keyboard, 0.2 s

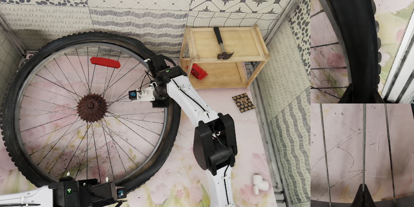R 31 787 439, -17 97 20, -10 -22 97, 3. L -171 809 88, 4 97 22, 12 22 -97, 28. Camera 881, 3 88 47, 100 -4 0

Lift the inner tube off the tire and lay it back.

R> x3 L> x5
